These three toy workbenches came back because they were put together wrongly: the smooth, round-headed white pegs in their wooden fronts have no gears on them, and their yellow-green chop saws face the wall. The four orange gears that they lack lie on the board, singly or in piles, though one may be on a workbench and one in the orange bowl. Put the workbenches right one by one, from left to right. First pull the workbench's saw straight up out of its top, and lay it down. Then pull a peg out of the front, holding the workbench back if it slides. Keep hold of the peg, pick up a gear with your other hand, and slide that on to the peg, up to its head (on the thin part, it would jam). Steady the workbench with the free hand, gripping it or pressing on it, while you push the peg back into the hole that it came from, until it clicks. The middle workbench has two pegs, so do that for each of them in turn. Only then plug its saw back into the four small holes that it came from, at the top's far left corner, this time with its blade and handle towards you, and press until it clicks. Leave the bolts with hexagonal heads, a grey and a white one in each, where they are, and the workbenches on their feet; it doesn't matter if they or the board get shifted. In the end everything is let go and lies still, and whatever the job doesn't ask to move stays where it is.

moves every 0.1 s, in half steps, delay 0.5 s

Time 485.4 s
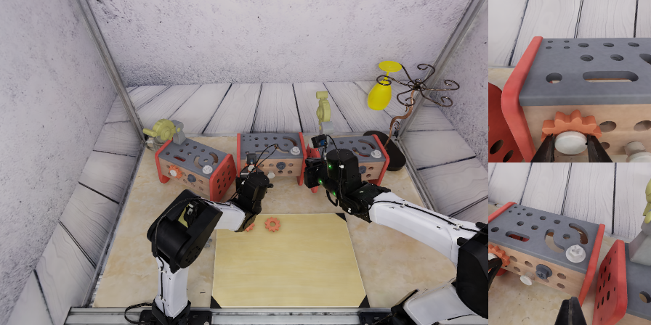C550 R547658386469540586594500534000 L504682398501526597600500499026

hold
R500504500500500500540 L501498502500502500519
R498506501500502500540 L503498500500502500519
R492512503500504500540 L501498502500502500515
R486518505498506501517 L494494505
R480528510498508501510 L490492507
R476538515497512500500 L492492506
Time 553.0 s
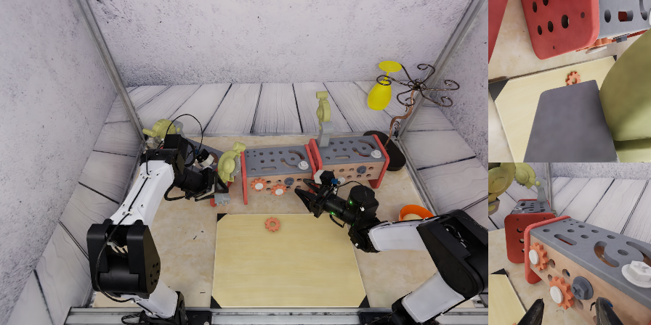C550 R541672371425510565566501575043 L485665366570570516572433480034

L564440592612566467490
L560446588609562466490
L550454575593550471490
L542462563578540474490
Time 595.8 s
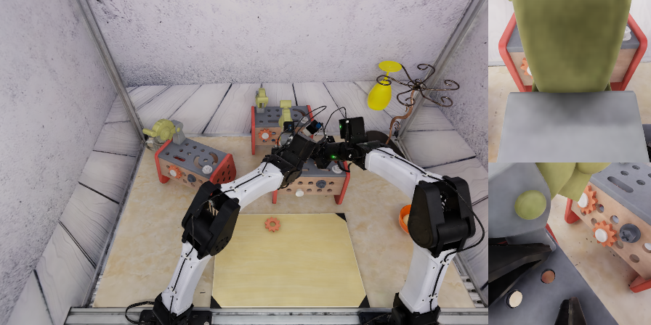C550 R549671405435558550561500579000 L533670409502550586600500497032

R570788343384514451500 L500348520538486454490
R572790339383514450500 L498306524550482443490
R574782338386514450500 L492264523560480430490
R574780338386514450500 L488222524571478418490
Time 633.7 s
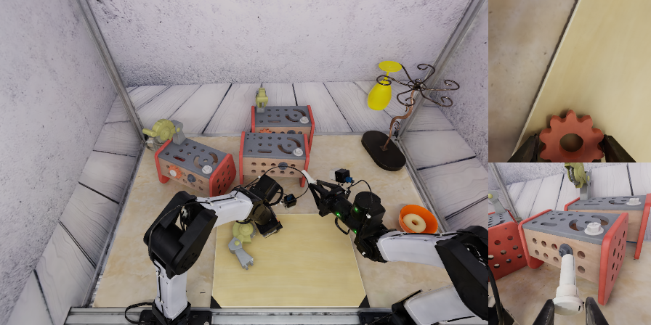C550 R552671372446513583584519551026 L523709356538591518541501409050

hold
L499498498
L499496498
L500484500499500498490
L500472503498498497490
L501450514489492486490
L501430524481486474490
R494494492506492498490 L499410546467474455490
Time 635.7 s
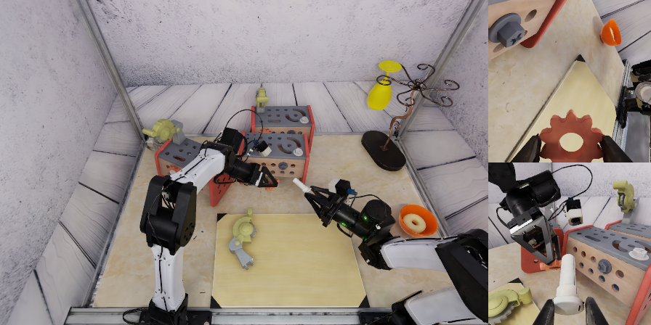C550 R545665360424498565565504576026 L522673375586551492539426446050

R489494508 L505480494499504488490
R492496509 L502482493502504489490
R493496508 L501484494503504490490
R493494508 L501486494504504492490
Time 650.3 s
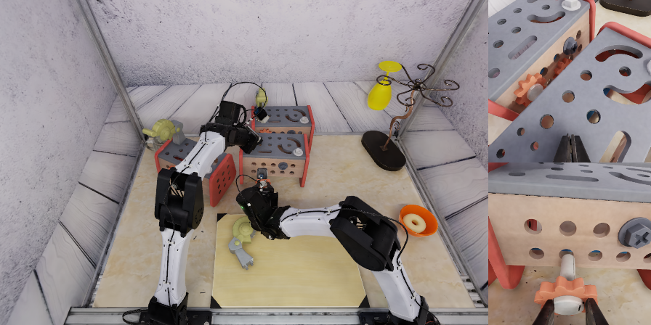C550 R514690386509532594600497492026 L513670419564562546558500419000

R500496517500498507490
R500496517500498507490
R500496517500498507490
R500496517500498507490
R500496517500498507490
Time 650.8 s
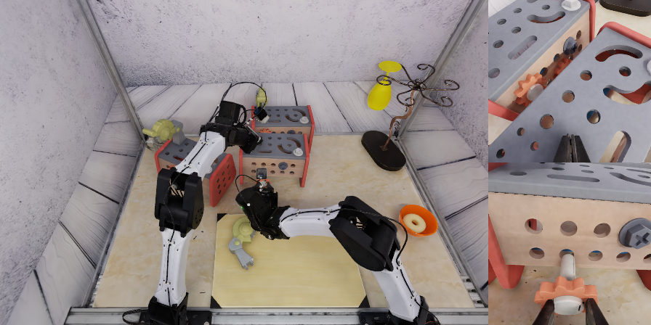C550 R513690386509532594600496492026 L513670419564562546558500419000

R500496517500498507490
R500496517500498507490
R500496517500498507490
R500496517500498507490
R500496517500498507490
R499496516500498507490
R499496516500498507490
R500496513500498507490
R500496510500500507490
R499498508500500507490
R499498506500500507490
R498498507500498507490
R499498508500498507490
R498498511500498507490
R498500514500500507490
R499500516500500507490
R499500518500498507490
R499500518502498509490
R499500518502498509490
R499500518502498509490
R500500517502498509490
R499500518502498509490
R499500518502498509490
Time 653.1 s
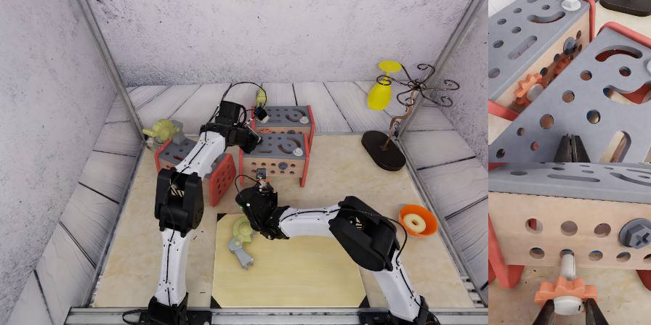C550 R513690386509532594600495492026 L513669419564562546558500419000

R500500517502498509490
R499500518502498509490
R500500517502498509490
R500500517502498509490
R499500518502498509490
R500500517502498509490
R500500517502498509490
R499500518502498509490
R499500518502498509490
R500500517502498509490
R499498516502498509490
R500498513502498509490
R498496511502498509490
R499496508502498509490
R499494506502498509490
R498494507502498509490
R499494508502498509490
R498494511502498509490
R500494513502498509490
R499494516502498509490
R500496517502498509490
R499496518502498509490
R499496518502498509490
R499494518502498509490
R499496518502498509490
R499496518502498509490
R499496518502498509490
R499494518502498509490
R499496518502498509490
R499496518502498509490
R499496518502498509490
R499496518502498509490
R499496518502498509490
R499496518502498509490
R499494518502498509490
R499496518502498509490
R499496518502498509490
R499496516502498509490
R498496514502498509490
R498496511502498509490
R499498508502498509490
R499500506502498509490
R499500508502498509490
R499500508502498509490
R498500511502498509490
R501502514502498509490
R499502516502498509490
R500502517502498509490
R500502517502498509490
R500502517502498509490
R500502517502498509490
R500502517502498509490
R500502517502498509490
R500502517502498509490
R500502517502498509490
R500502517502498509490
R500502517502498509490
R500502517502498509490
R500502517500498510490
R500502517500498510490
R500502517502498509490
R500502517502498509490
R500502517500498510490
R500500517500498510490
R499500516500498510490
R500500513502498509490
R500498510502498509490
R501496504500498510490
R500494500500498510490
R500494497502498509490
R501492494500498507490
R501492494500498507490
R501492494500498507490
R502492493500500507490
R501492494500498507490
R501492494500498507490
R501492494499498508490
R501492494500500507490
R504492495499500506490
R506488495
R506488495
R505484496
R502488496
R504494495
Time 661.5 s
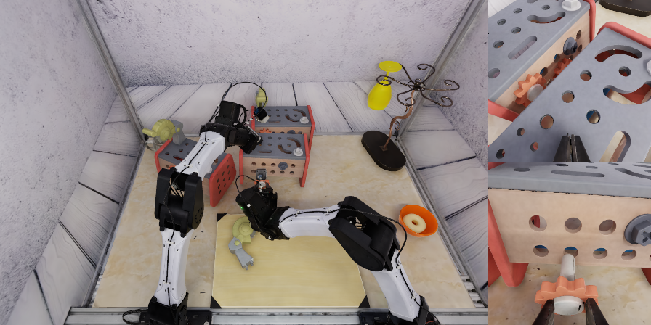C550 R512691386506533594600498494026 L513669419564562546558500419000

R504500495
R502502496
hold
hold
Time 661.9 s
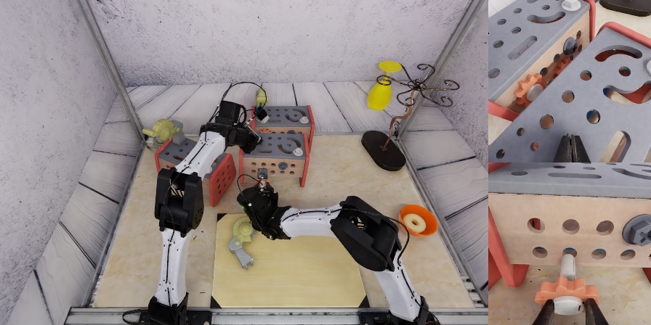C550 R513690386506533594600501494026 L513669419564562546558500419000

hold
hold
hold
hold
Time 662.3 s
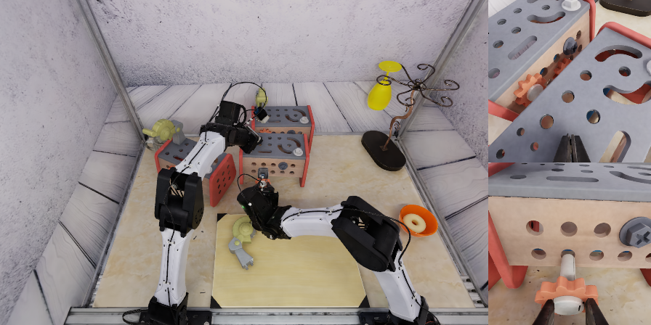C550 R513690386507533594600499493026 L513669419564562546558500419000

hold
hold
hold
R496498501
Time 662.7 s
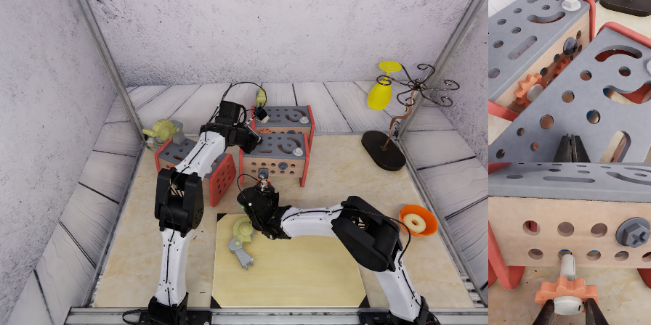C550 R514690386508533594600499492026 L513669419564562546558500419000

R496498501
R494498502
R491496502
R491496502
R491498502
R493500500
R493502500
R494502502
R494504505
R495506506
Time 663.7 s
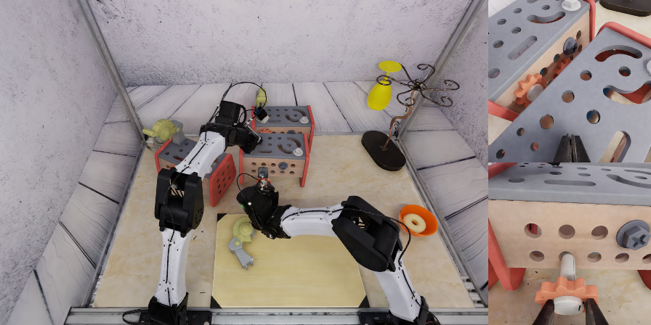C550 R514689386508533594600499492026 L513669419564562546558500419000

R499510508
R499514508
R500516510
R498516507
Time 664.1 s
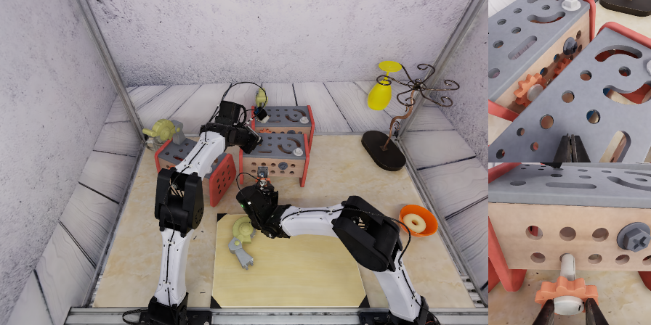C550 R513688386508532594600499492026 L513669419564562546558500419000

R498516507
R496516505
R496516505
R496516505
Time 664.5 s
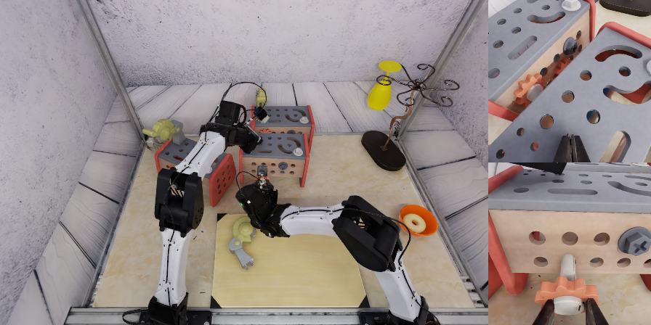C550 R513687387508532594600500492026 L513669419564562546558500419000

R496516505
R496516505
R499514506
R499512506
R501512504
R501512504
R501510504
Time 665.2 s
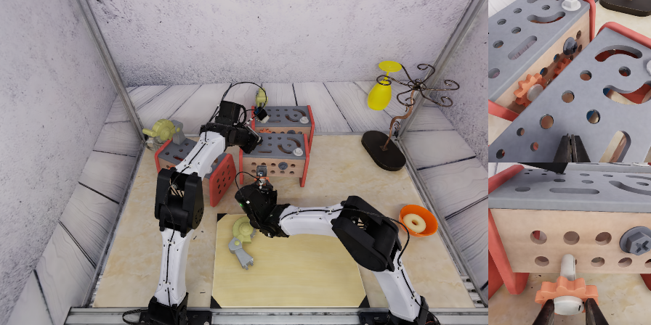C550 R512688387508532594600500492026 L513669419564562546558500419000

R501510504
R501512504
R501510504
R501510504
R501510504
R501510504
R502510503
R502510503
R504510505
R505510504
R508512504
R510512503
R510514503
R511514502
R512516503
R512518503
R514518502
R514520502
R514522502
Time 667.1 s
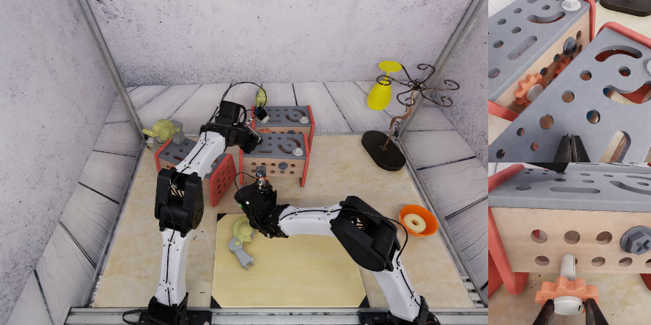C550 R512688387508531595600499492026 L513669419564562546558500419000

R515522504
R515524504
R515524504
R516524505
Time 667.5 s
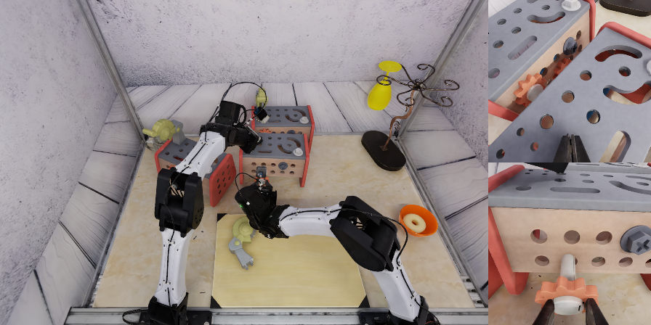C550 R512688387508531595600500492026 L513669419564562546558500419000

R515524506
R516524508
R514522509
R514522509
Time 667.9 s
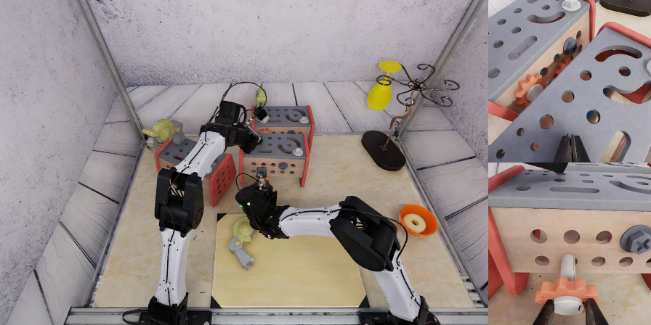C550 R512688387508530595600500492026 L513669419564562546558500419000

R516522511
R516522511
R516522511
R514522509
R516522511
R516522511
R516522511
R514522509
R514522509
R514522509
R516522511
R516522511
R516522511
R514522509
R514522509
R514522509
R516524508
R515526506
R515526504
R516528501
R516530501
R516530501
R514530499
R516532498495498496490
R516532498495498496490
R515532496495498496490
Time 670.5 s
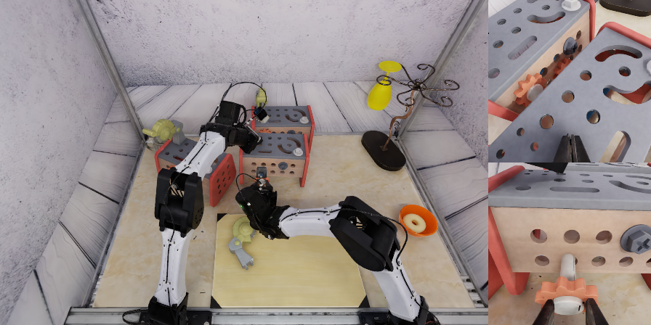C550 R512688387508530595600500492026 L513669419564562546558500419000

R513526498495500496490
R507520490495498496490
R505520484494498495490
R505520484494498495490
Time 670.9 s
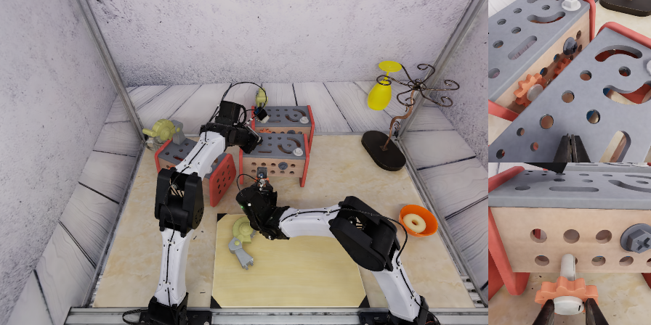C550 R512689387507530595600501492026 L513669419564562546558500419000

R505520484494498495490
R506520485494498492490
R508520487494500492490
R510520490493500490490
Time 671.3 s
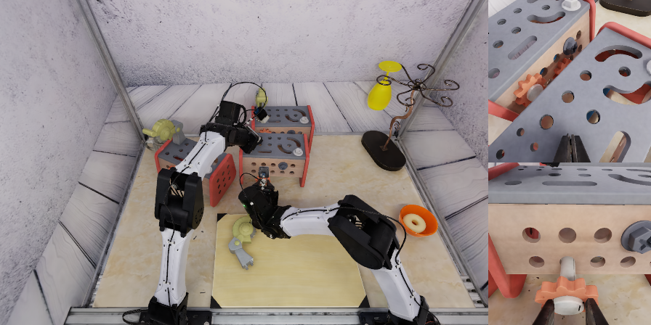C550 R513690388507530595600502492026 L513669419564562546558500419000

R510516490493500490490
R510516490493500490490
R508516491494500492490
R507516492494500492490
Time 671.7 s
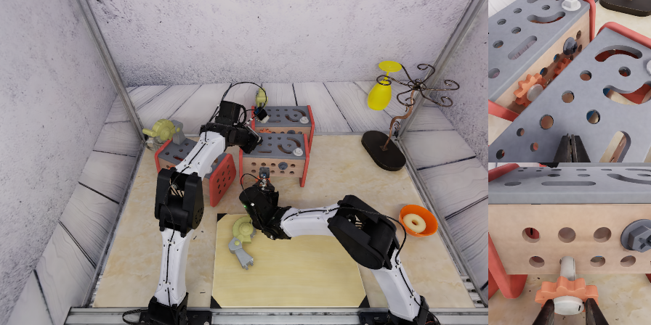C550 R513690388506529595600504492026 L513669419564562546558500419000

R506516495495500494490
R505516496495500494490
R505516496496500495490
R505514496496500495490
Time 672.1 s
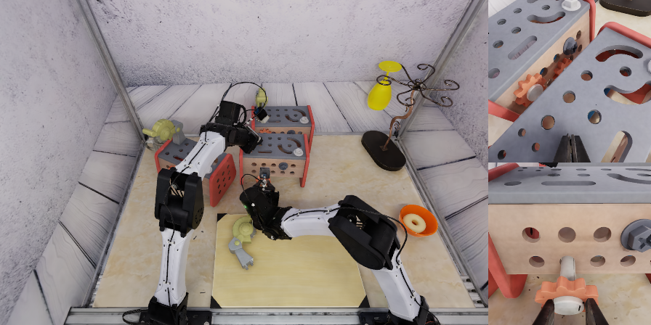C550 R514690388506530595600503493026 L513669419564562546558500419000

R505516496496500495490
R505516496
R505514496
R505514496
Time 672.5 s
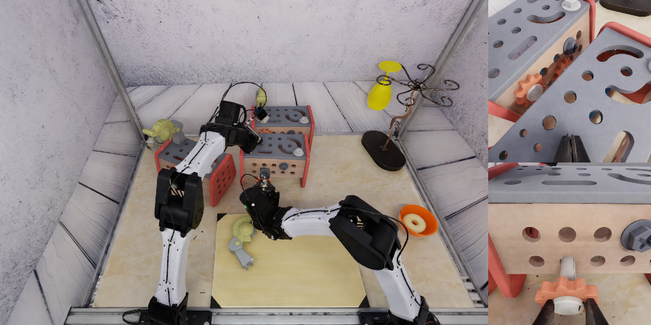C550 R514690387506530595600502493026 L513669419564562546558500419000

R505516496
R503516498
R503514498495500496490 L502502499
R503514498495500496490
R503510500492500496490 L499510496
R501506502489500496490 L500518493498502501500
R501502504486498498490 L498542484490500503500
R502500506484498499490 L498554477485500506500
R500498507483496500490 L488594457470500513500
R498496511484496502490 L478634437453498520500
R499498516487496502490 L469666418437496526500
R498498521490496503490 L463694400425494533500
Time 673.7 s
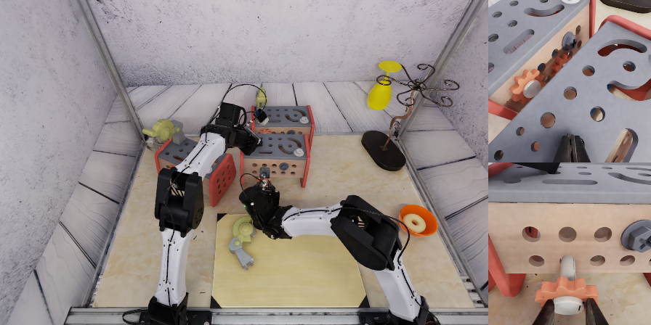C550 R514690387507532594600501492026 L513672419564563545558499419000

R499500528494496505490 L460702393422494536500
R499502536495498506490 L457710388417494536500
R498504541496498508490 L457700395422494536500
R499506546498498507490 L459690401425494533500
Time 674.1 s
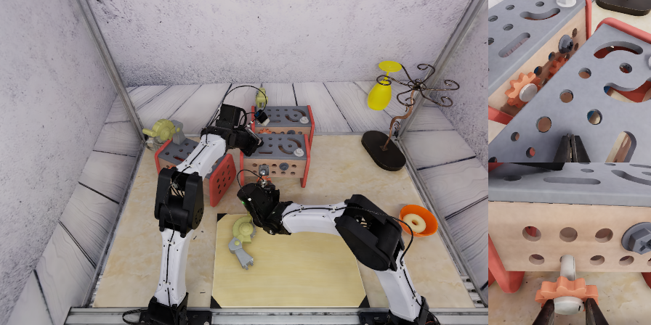C550 R514689387507538592600498493026 L514672418566561544557499418000

R498506544500500507490 L465658419439494528500
R495508541502500506490 L472624439451496521500
R496506535 L480580460466496515500
R495506531 L487534480483496510500
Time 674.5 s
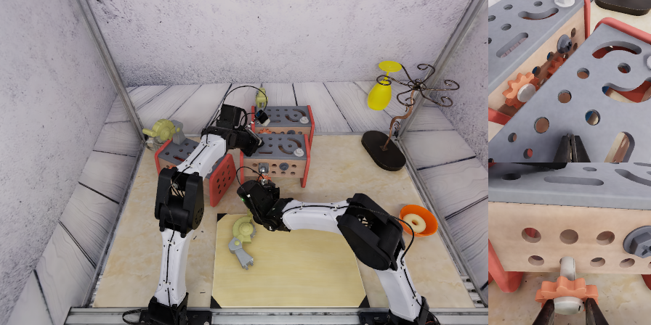C550 R514689388507541591600497494026 L515672418566561544556499417000

R496506528 L490508490492496506500
R496504528 L493484498500498503500
R496506528 L492486499
R496506528 L494484499501498502500
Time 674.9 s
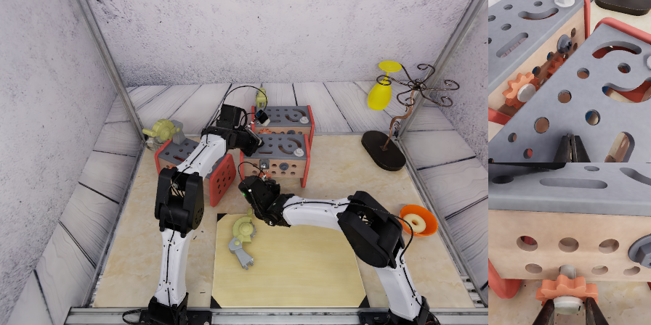C550 R515689391506543590600499494026 L515672418566561544556499417000

R497504522 L496484501
R495502514 L496486501
R496502508 L496486501
R496500508 L497486500
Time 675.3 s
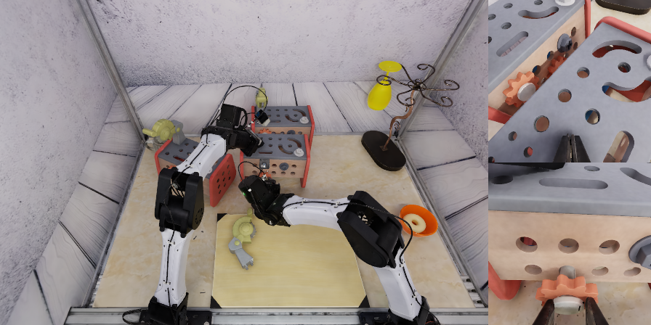C550 R515689391506543590600499494026 L514672418565562544557499418000

R496502508 L497486500
R498502507 L497486500
R498502507 L497486500
R496502505 L497486500
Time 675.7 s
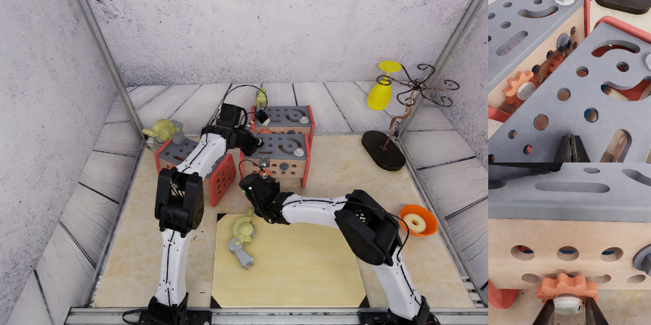C550 R515690393506542590600499493026 L514672418565562544557498418000

R496502505 L497486500
R498502507 L499486498
R498502507 L499486498
R496502505 L500488500
R498502507 L500488500
R498502507 L501494502
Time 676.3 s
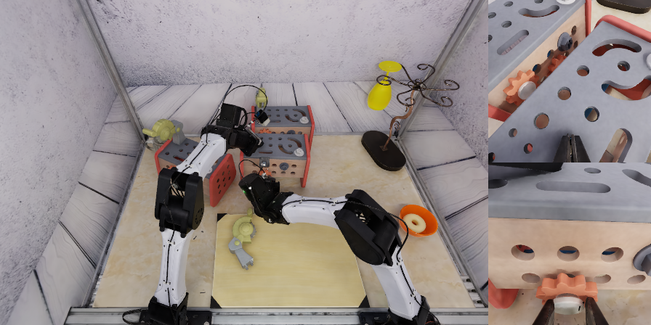C550 R515690393506542590600499493026 L514672418565563544557499418000

R498502507 L501496502
R498502507
R496502505
R496502505
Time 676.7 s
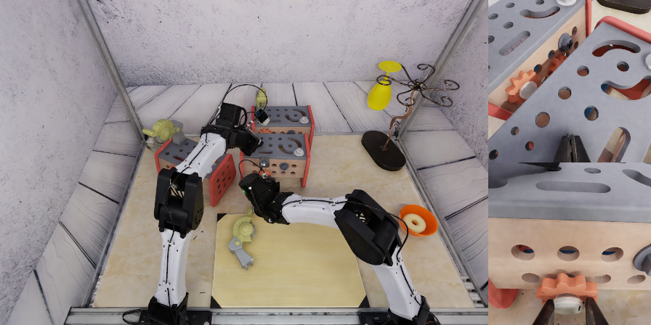C550 R515690393506542590600499493026 L514671418564563544557499418000

R496502505
R498502507
R499502508 L501502502
R500502513 L500504503
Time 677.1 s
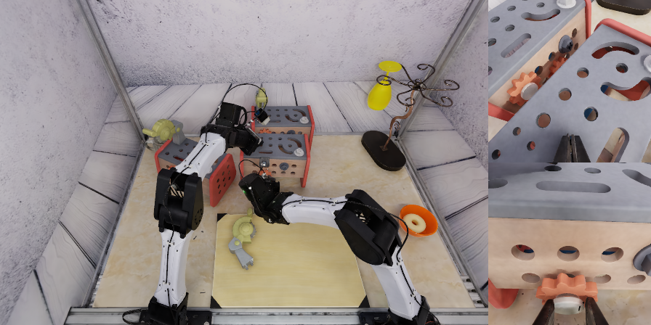C550 R515690393506542590600499493026 L514670418564562545557500418000

R502500516502500503490 L501508504
R504500519504502502490 L500512507
R505500521505502504490 L502514509
R507498522505504504490 L499528506494498502500
R509498526505504504490 L498548501489498506500
R513498528505506504490 L490584490477496509500
R512496523504506502490 L484616482468494514500
R527492537508512504490 L479642471460494517500
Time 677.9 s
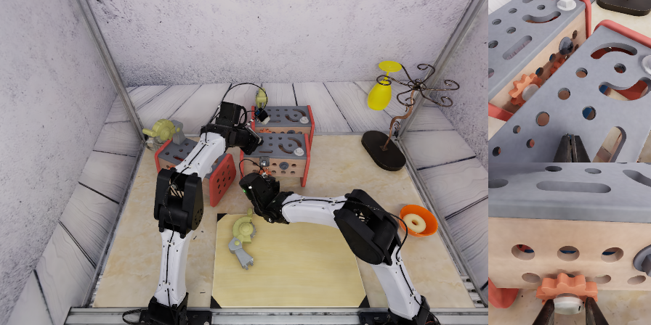C550 R515690394506542591600499494026 L514669418565561545557501418000

R540488550512516506490 L477664462453494520500
R558480564516522511490 L477658462454494519500
R575474581520526513490 L477664459453494520500
R596468596524534515490 L477662459453494520500
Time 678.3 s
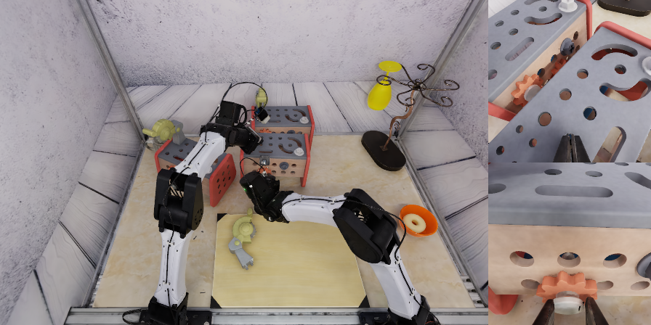C550 R515690396506541591600500493026 L514669418564563545558500418000

R617460610528540517490 L477662459453496520500
R640452625532546519490 L477660459454494519500
R500500500500500500490 L500500500500500500500
R500500500500500500490
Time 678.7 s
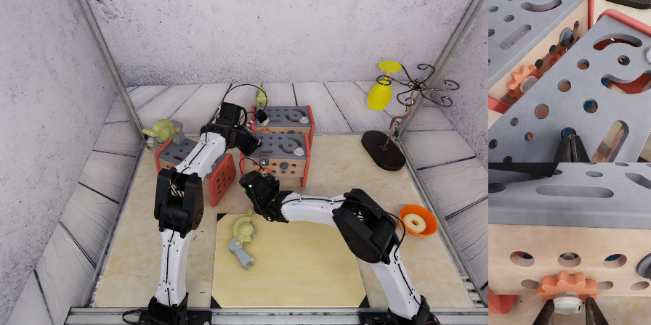C550 R515690396507541591600499493026 L513672417562565544558499419000

R500502500 L499508498
L499510498
L496506498
L496504498
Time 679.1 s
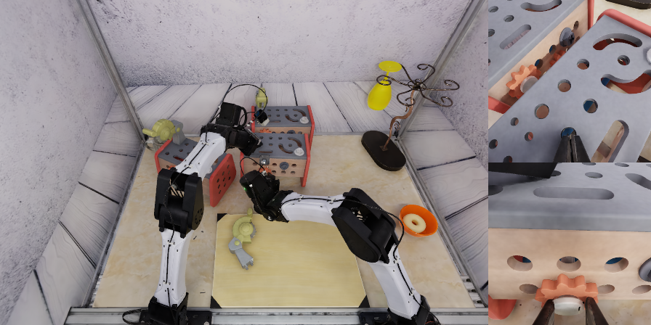C550 R515690397507540591600499493026 L513672417562565544558499419000

L495488496
L495472496
L491450492
R501500502 L486440488
R499500496 L475446466483492500500
R500500490 L466452448469484498500
R501500477 L447476412445468496500
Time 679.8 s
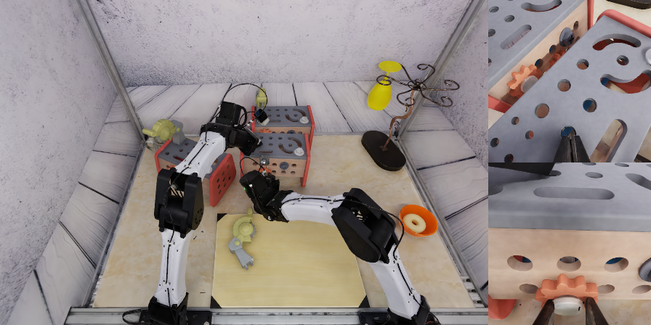C550 R515690397507540591600499493026 L513669417562565544558499419000

R501502464501500502490 L435494386426454495500
R503502448501496502490 L419522364412442496540
R510502436500494500490 L410548352404434499540
R512500429499492498490 L404572347401428501540
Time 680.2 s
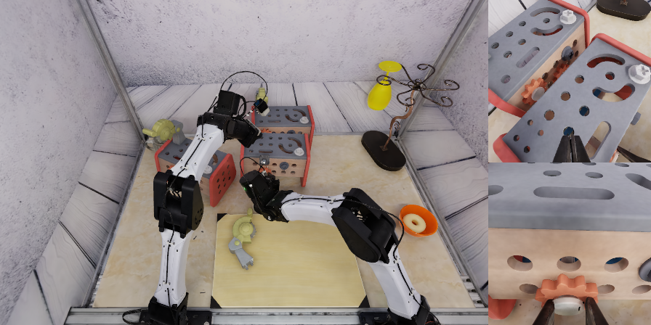C550 R515690397507540591600499493026 L512658415562565544559498419000

R508500427498488497490 L402582348404426504517
R504500428498486497490 L406584346410426510510
R501500427498482497490 L412578344415426513500
R498498430498482497490 L426580340420428517500
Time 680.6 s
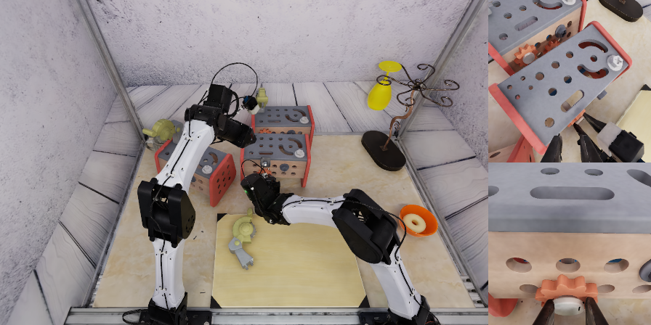C550 R516690393505539592600501494026 L502652397556575535574474438040

R494498432498480497490 L437582338424426519500
R490498440496480498490 L456594341428426524500
R488498444496480498490 L473604343429426528500
R485498454496482498490 L495612359435430530500
